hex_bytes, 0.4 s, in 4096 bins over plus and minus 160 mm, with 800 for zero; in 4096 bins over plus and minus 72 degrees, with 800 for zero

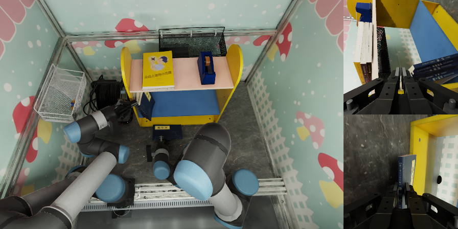R -48 1012 383, -4 62 79, -3 -79 62, 10. L -174 716 448, 71 27 65, -16 96 -23, 4. Camera 1075, 1 88 48, 100 -1 0

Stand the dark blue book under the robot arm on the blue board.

8058E27978048017FEFFE800800800800800800F4A
